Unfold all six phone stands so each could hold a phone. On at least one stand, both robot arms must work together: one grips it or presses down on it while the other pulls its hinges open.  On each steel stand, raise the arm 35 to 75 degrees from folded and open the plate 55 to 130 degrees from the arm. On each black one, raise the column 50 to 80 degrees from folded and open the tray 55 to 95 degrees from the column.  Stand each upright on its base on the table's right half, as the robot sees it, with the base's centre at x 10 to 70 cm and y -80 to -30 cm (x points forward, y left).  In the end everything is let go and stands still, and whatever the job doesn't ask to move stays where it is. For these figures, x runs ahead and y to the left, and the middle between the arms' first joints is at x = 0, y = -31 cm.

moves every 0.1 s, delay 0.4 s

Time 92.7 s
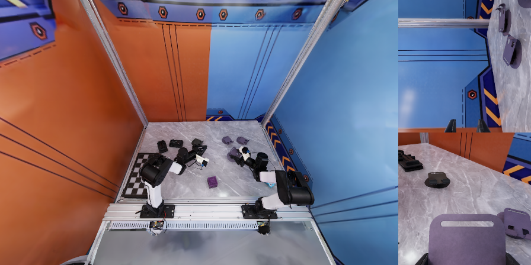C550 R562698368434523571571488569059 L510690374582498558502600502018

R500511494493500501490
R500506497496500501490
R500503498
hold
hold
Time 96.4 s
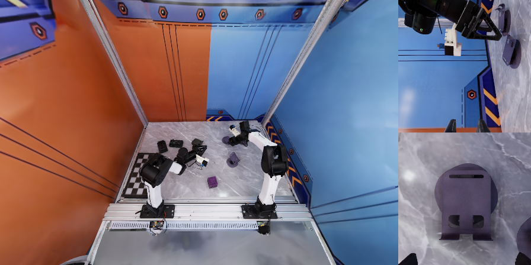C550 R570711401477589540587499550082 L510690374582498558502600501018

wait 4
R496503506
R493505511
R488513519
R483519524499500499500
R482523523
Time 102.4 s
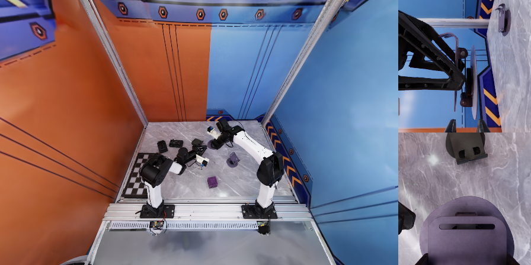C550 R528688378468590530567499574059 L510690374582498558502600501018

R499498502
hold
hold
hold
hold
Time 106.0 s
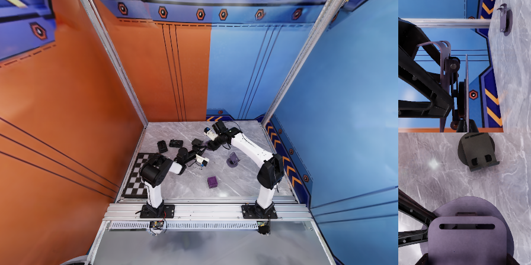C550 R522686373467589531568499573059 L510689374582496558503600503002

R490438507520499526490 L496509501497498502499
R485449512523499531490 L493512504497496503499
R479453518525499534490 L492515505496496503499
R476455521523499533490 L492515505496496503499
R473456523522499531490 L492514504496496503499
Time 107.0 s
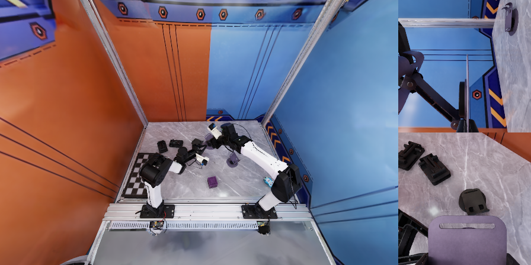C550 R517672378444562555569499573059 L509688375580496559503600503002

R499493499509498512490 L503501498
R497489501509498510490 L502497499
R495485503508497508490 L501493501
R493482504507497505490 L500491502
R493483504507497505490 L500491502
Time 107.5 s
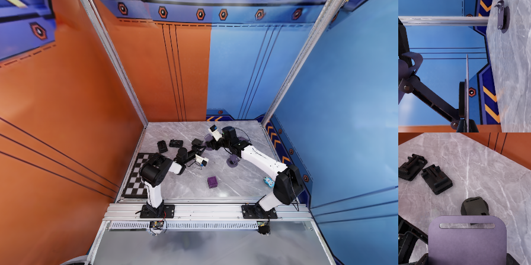C550 R517675377439555558569501572059 L509691374582499558500600501002

R493483504507497505490 L500491502
R493483504506497505490 L500491501
R493484503506497504490 L500492501
R494486503505497503490 L501493501
R495488502504498503490 L501495500
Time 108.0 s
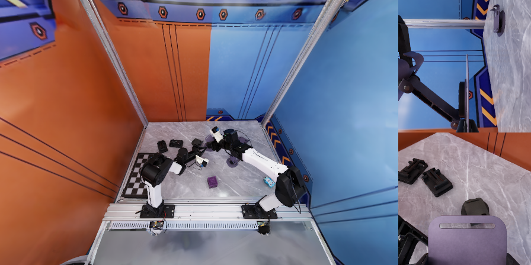C550 R518675377438552559570502572059 L510692374582500558500600500002

R496490501503498503490 L501496499
R497492501502499502490 L501498499
R497493501 L501499498
R498494501 L501500498
R498494501 L501500498
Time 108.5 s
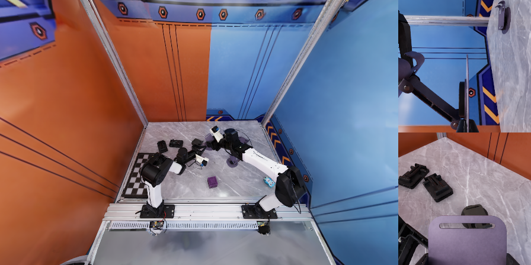C550 R517673378436548560568500573059 L509690375581497559503600501002

R499494501 L501500498
R499495501 L501500498
R499495501 L501501498
R499495501 L502501498
R499496501 L502501498
R499497501 L501501498
R500498501 L501502498
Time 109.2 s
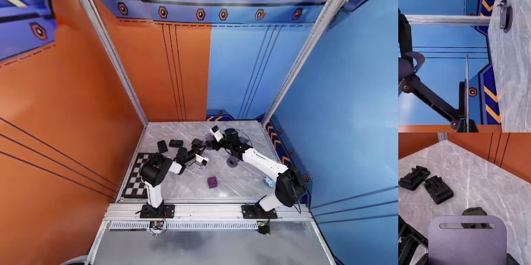C550 R517672378435547560568499574059 L509690375581497559503600501002

L501502499
L501502499
L501502499
L501502500500500501517
L501502500500500501517
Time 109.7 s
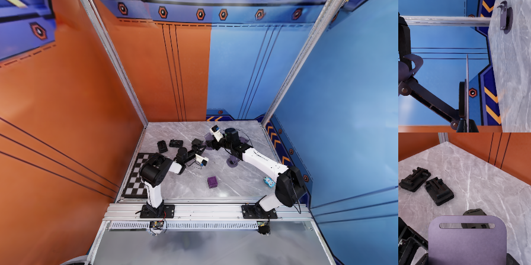C550 R516671378435547560567499574059 L509689375581497558503600501002

R511502509 L500502500499499500512
R522509517 L498502502
R526519538 L497502503
R529530561501501496490 L496504504497498500500
R525543579502503494490 L496506503497498501500
R519554581502503493490 L497504502497498500500
R508566571499500492490 L498498502
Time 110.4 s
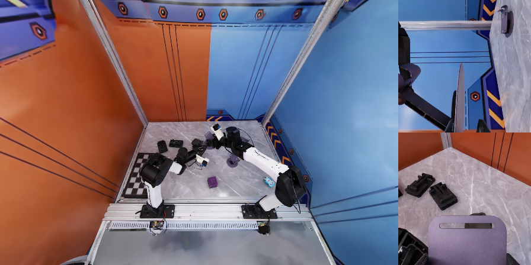C550 R517668380430544556565506576059 L511688374582495557502600504018

R501577565496499491490 L498492503502498498500
R501585561494499491490 L499492502503499498500
R504589559494500491490 L499492502503499498500
R509588541493500491490 L500492501503500498500
R510586524493500490490 L500493501503500498500
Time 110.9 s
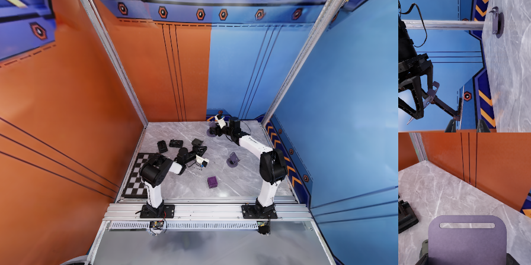C550 R523676414433537564570503572059 L510692373582501557500600499018

R509575505492500490490 L500495501
R506563498493499491490 L500497501
R506552496494499492490
R507548495494499492490
R507551494492500491490
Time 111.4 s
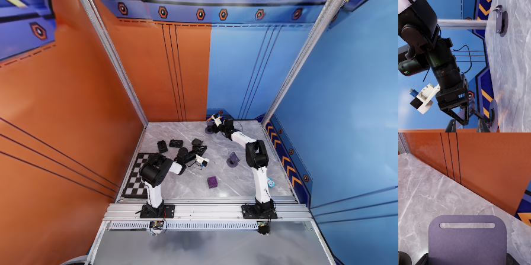C550 R522695432433538564570502572059 L510690374582498557502600501018

R508553493491500491490
R508555493491500490490
R508555493490500490490
R508552493490501491490
R508541493491501493490
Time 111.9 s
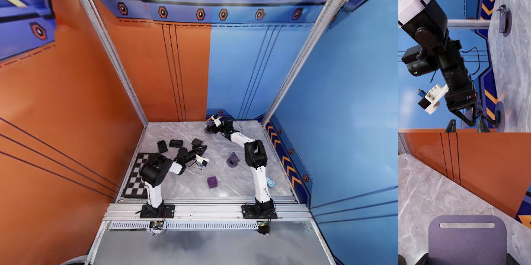C550 R521694433432535564569501572059 L510690374582497557502600502018

R507526494494501495490
R505510497497501497490
R504502500
R503502499
R503501499
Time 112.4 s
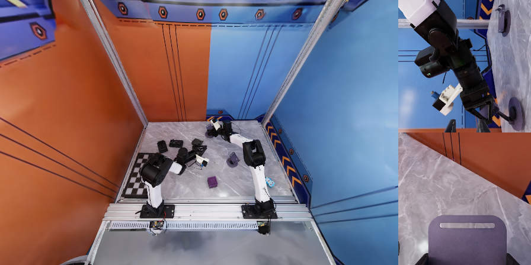C550 R523707431434545561568501573059 L510690374582498557502600502018

R503501499
R502502499
R502501499
R502501499
R502501499
R501501498
R501501498
R501501498
R500501498
hold
R499501499
hold
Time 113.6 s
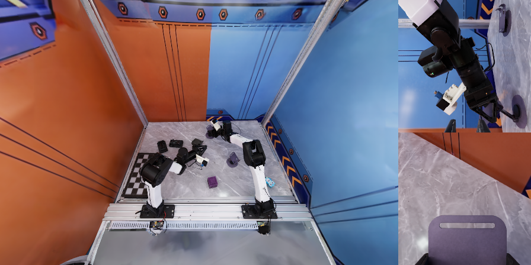C550 R523707431435545561568500573059 L510690374582497557502600502018

R499501499499500501524
R499501499499500501524
R499500500500500500518
R497491504504499501500
R503480498506499501500
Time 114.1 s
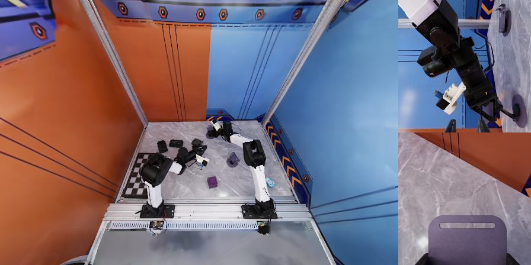C550 R524708431436546561569501572064 L510690374582497557502600502018

R510473492506499501500
R511456477505496499500
R509437468505493498500
R488436459504488496500
R467448452501484494500
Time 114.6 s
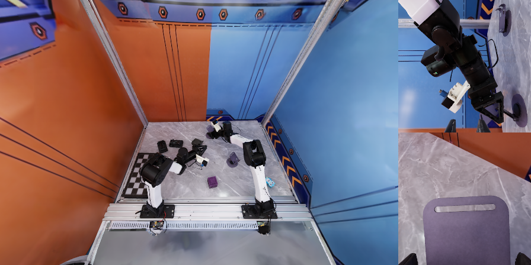C550 R526712427437551559570504571081 L510690374582497557502600502018

R458497451497482492500
R452541450493481490500
R461567457492482489500
R471574465492484490500
R478565477495487492500
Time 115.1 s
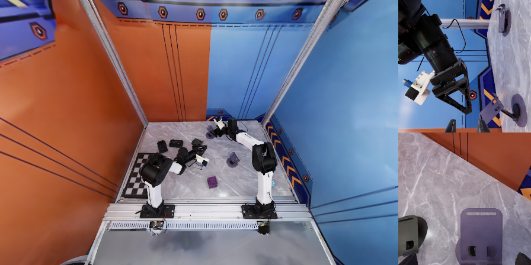C550 R524690415435551556564499577081 L510690374582498557502600502018

R483556481497489494500
R488534488499492497500
R489517494502494500500
R489507498503495501500
R491507498503495501500
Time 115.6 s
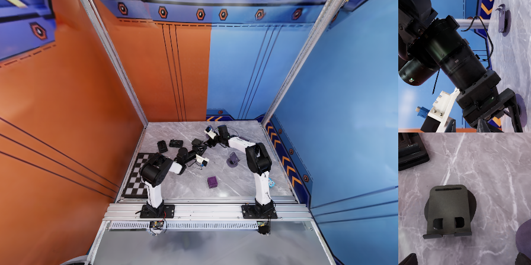C550 R514714401434565538551502586081 L510690374582498557502600502018

R491508497502495501500
R492509496501495501500
R492509496500496500500
R495508496
R497504498
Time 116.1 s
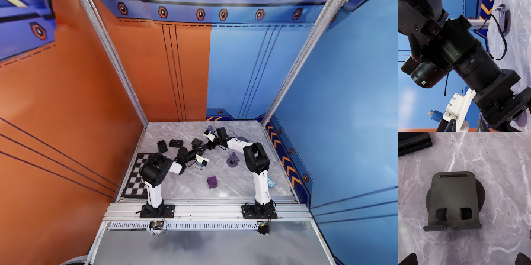C550 R513715401434565538550500587081 L510690374582498557502600502018

hold
hold
R501498501
R501499501
hold
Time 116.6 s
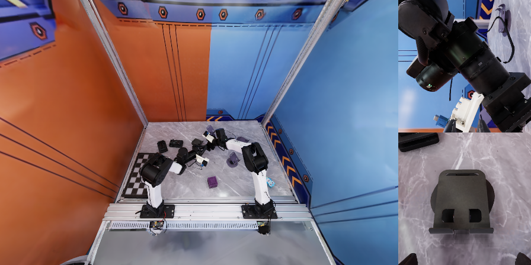C550 R511717399432565535546500589081 L510690374582498557502600502018

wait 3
R501499501
hold
R493498503
R486498506
R474500512
R465503514499500499500
R465511513498501498500
R470517512497502497500
R481518509496503497500
R489516509497504497500
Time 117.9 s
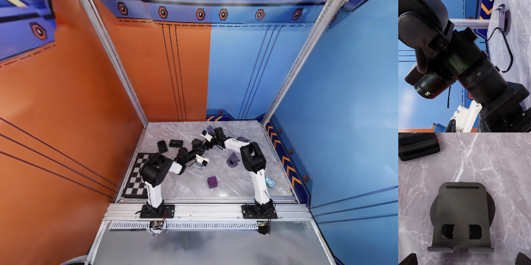C550 R504716403431563535544498590081 L510690374582498557502600502018

R497510506498504498500
R500504504499503498500
R500501503499503499500
R500500503
R500500503
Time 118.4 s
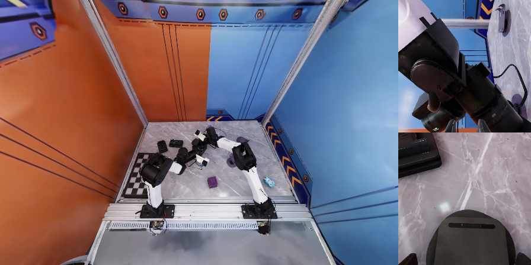C550 R495722406431564534544499590081 L510690374582498557502600502018

R500500503
R500501502
R500502500
R500503499
R500502499
hold
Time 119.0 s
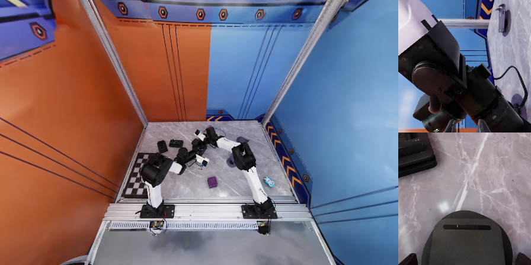C550 R495721407432565535545499589081 L510690374582498557502600502018

hold
hold
hold
R500500500500499500461
R500500500500499500461
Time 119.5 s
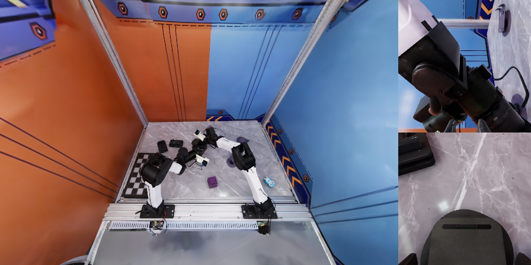C550 R495722407433566535546500589081 L510690374582498557502600502018

R500500500500499500480
R500500500500499500485
R501485500500500500485
R502470500500500500485
R520451500501503500490
R538432501502506501490
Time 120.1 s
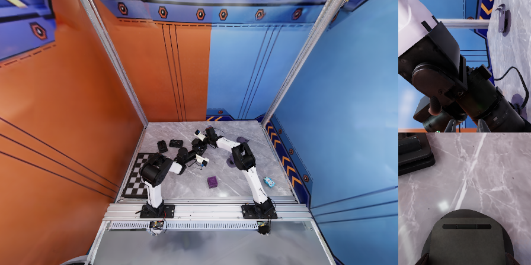C550 R495722407433566535546500589059 L510690374582498557502600502018

R560422498504509502490
R577417499506513503490
R576422482507514503490
R566433464506513502490
R545443443505512502490
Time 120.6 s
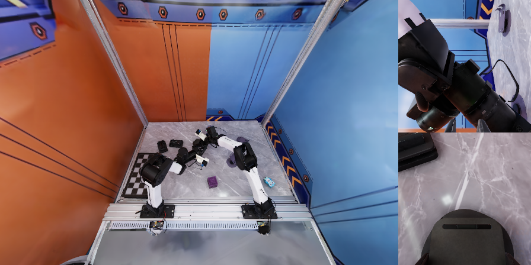C550 R502716404437570533549504587059 L510690374582498557502600502018

R528445433506510502490
R509454444506508503490
R494463459506506503490
R491477480505505502490
R498489492503504502490
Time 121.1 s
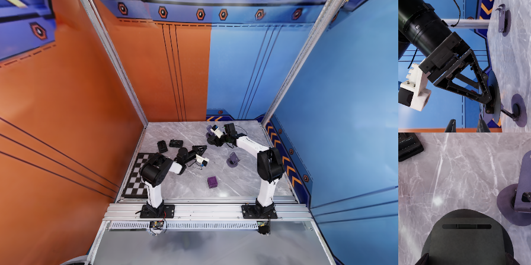C550 R529695389444570545564502577059 L510690374582498557502600502018

R504490499504504502490
R506487502505504502490
R505485502505503502490
R504484502505503503490
R503484502505502503490
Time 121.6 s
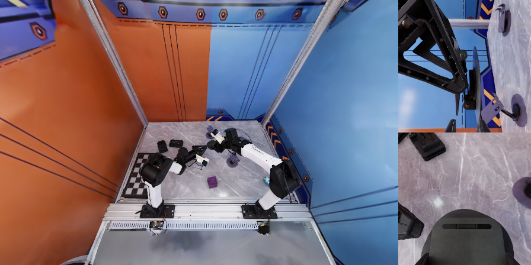C550 R526689378445569547565501576059 L510690374582498557502600502018

R502486503505501502490
R501490503504500502490
R500497502
hold
hold
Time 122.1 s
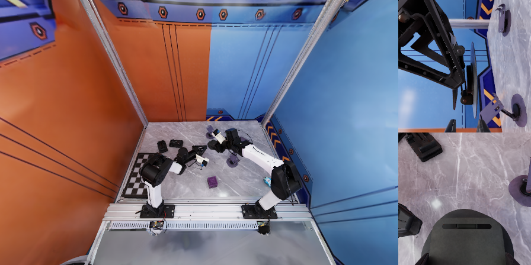C550 R527687378445567550567500574059 L510690374582498557502600502018

hold
hold
R489501493
R480501487
R477501485
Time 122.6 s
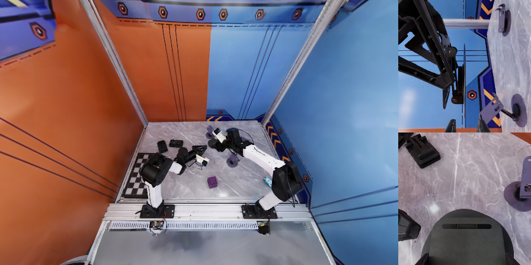C550 R527686379445565552568499574059 L510690374582498557502600502018

R477499485
R488497493
R497497499500503500490
R500497501500503500490
R500497500
R500497500
R499497500
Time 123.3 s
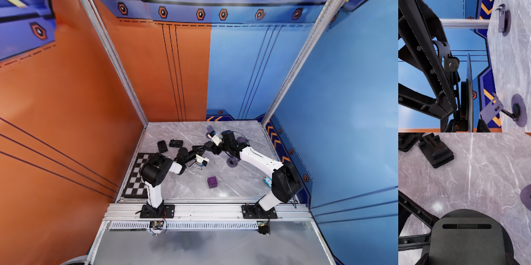C550 R520687374444566550566499575059 L510690374582498557502600502018

R499497499
R499498499
R499498499
hold
hold
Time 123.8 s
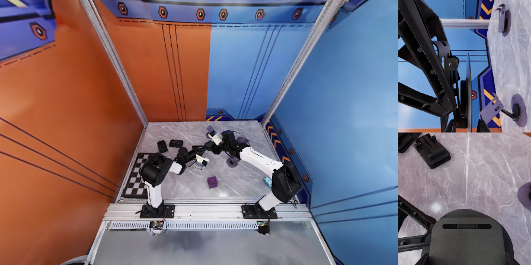C550 R521686375445566551568499573059 L510690374582498557502600502018

hold
L500499500500500500482
L500500500500500500482
R500489500502500502490 L500500500500500500495
R500479500504500503490
R500463500507499506490
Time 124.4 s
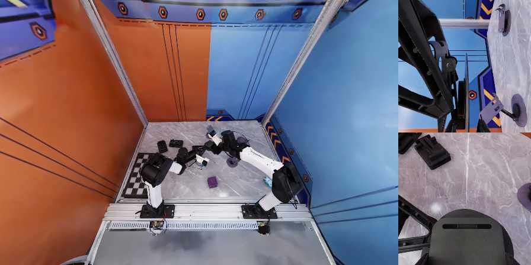C550 R520686374445566552568499573059 L510690374582498557502600502005

R499448500510499509490 L500502500
R498435501512499513490 L498505500
R496425502514499516490 L497507501497498502499
R491429506519499522490 L496508503496497502499
R488434510524499528490 L494510505496496502499
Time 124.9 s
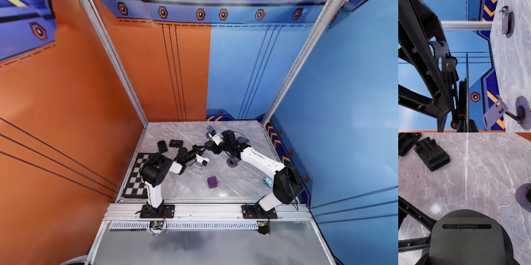C550 R521683374445564553569499573059 L511688374583495556503600504002

R483443515528499533490 L492513506495495503499
R479448518530498536490 L492515506495495503499
R478449519529497534490 L494515504495497503499
R478451518527496531490 L497514500495499503499
R483453512522496525490 L501512496496501502499
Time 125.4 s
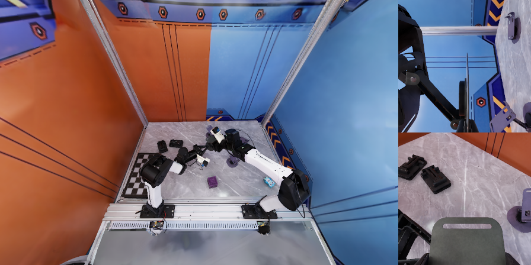C550 R520672375438548562570497572059 L512686373583493555505600506002

R489455506518496519490 L504510493497503502499
R496466500515497515490 L505506493498504501499
R500479496514497514490 L505506493498504501499
R504490494513497513490 L504505494499503501499
R505498492512497511490 L504503496
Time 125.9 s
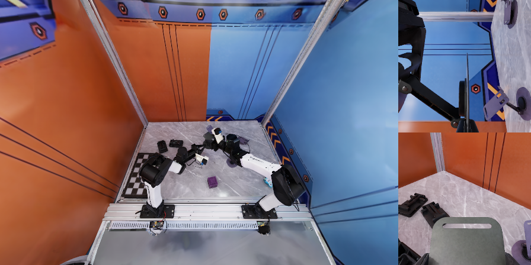C550 R515670381431524569570500571059 L508688376579496561503600503002

R501493495511497508490 L502499499
R499490498510497505490 L500496502
R498489500509497504490 L499495503
R498489500509497503490 L499495503
R497489500509497503490 L500495503
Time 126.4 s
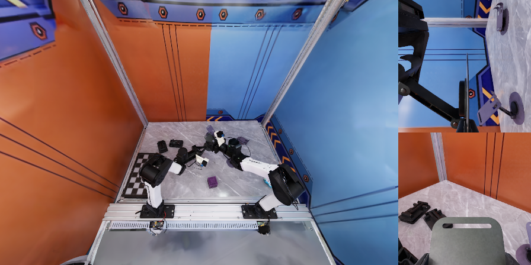C550 R517672378430514570571503571059 L510691374582499557501600501002

R497490500508497503490 L499495503
R497490500507497502490 L500496502
R498490499506498502490 L500496502
R499491500505499501490 L501496501
R499493500504500501490 L501498501
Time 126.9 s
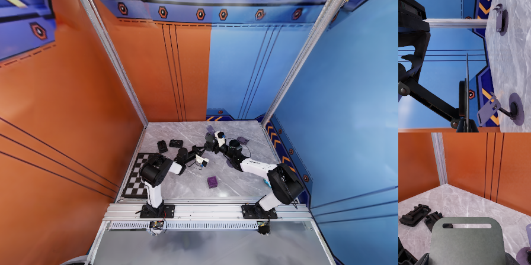C550 R517672378429511569570503571059 L510691374581499558501600501002

R499496500
R499498500
L500503499
L500503499
L500503499
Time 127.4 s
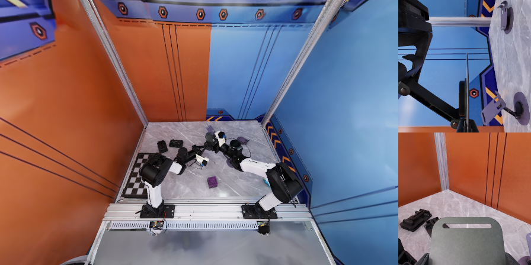C550 R516669378428507569569500572059 L510689374581496559502600503002

L500503499498501501517
L501503499498501501517
R511500507 L501502499499501500512
R523502515 L501496499
R542507527498502501490 L500496500
R559513540498507501490 L499495501
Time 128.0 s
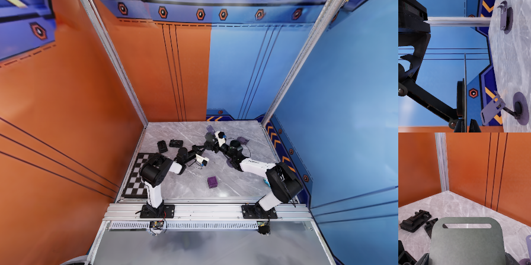C550 R516669378427506568568498573059 L510691374581499558501600500018

R569520546497510501490 L499495501
R567528545495509500490 L499491501504499499500
R558534545494507499490 L499488501504499498500
R555535549494507499490 L499488501504499498500
R547536557495508500490 L499488501504499498500
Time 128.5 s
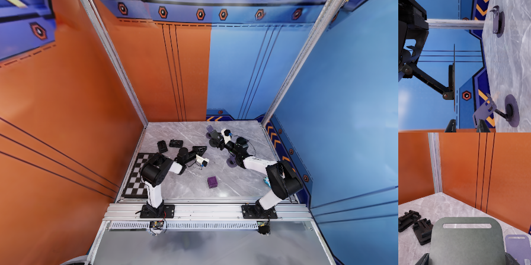C550 R533670389431503572572497569059 L510693374582501557500600497018

R541537563494509500490 L499489501504499498500
R530538569494509500490 L499490501504499498500
R524539572493510501490 L499492500503499499500
R520546569492510501490 L499495500
R520555566490511501490 L500497500
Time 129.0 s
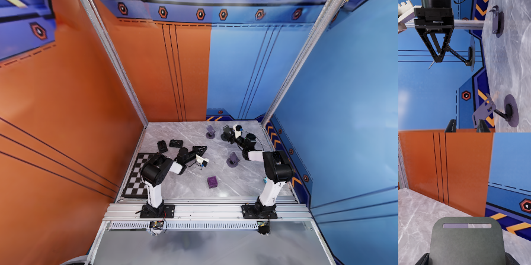C550 R554681410440503580579496561059 L510692374582500557501600499018

R520561547489510501490 L500497499
R519562530487508501490 L500498499
R517553514487507501490
R515538509490506501490
R514524507493506501490 L500502499
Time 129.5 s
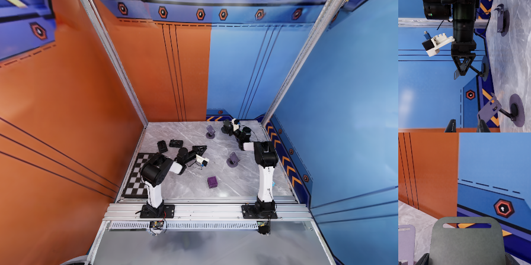C550 R557692436444500583583493556059 L510690374582498558502600501018

R513517507494505501490
R513515507493505501490
R513517507492505501490
R513519506492505501490
R513520506492505501490
